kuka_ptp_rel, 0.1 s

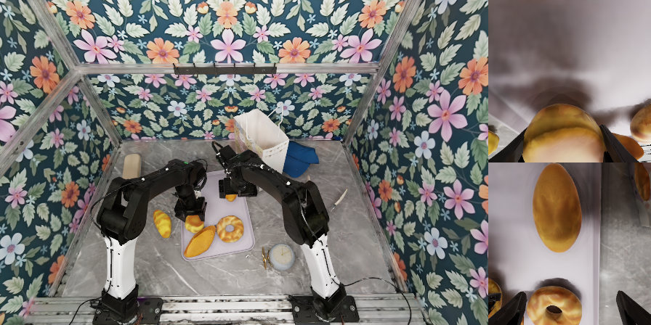R joints 37 123 107 -63 1 31, 369 -29 94, 15 9 -98, 11 -99 -8, 90. L joints -24 120 88 -70 13 -21, 296 131 35, -29 -11 -95, -2 -99 12, 61. Camera -124 -52 893, 63 -1 -77, -1 -100 0

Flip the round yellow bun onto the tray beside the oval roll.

R: PTP_REL {A1 -0.31, A2 -2.04, A3 -3.09, A4 2.59, A5 -1.88, A6 0.07}
R: GRIP(89.8)
L: PTP_REL {A1 0.18, A2 -1.21, A3 1.35, A4 -2.01, A5 0.28, A6 0.24}
L: GRIP(54.7)
